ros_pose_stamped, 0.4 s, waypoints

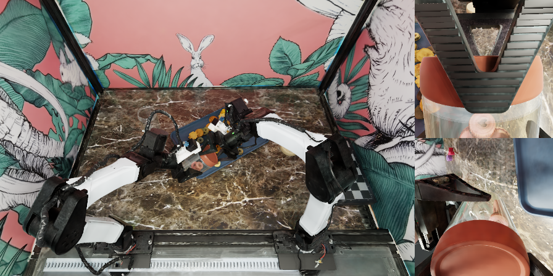R 259 10 159, -23 76 -61, 13 -60 -79, 83. L 247 61 124, 20 -80 -56, -96 -26 3, 82. Camera -139 8 871, 55 1 -83, 0 -100 -2
right_pose: {position: {x: 0.2592, y: 0.0104, z: 0.1585}, orientation: {x: -0.892, y: -0.109, z: 0.077, w: 0.433}}
right_gripper: {position: 0.0827}
left_pose: {position: {x: 0.2472, y: 0.0609, z: 0.1237}, orientation: {x: 0.706, y: -0.530, z: 0.365, w: 0.295}}
left_gripper: {position: 0.0823}

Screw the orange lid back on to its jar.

right_pose: {position: {x: 0.2638, y: 0.0086, z: 0.1580}, orientation: {x: -0.900, y: -0.054, z: 0.093, w: 0.423}}
right_gripper: {position: 0.0422}
left_pose: {position: {x: 0.2493, y: 0.0589, z: 0.1269}, orientation: {x: 0.701, y: -0.531, z: 0.375, w: 0.294}}
left_gripper: {position: 0.0413}
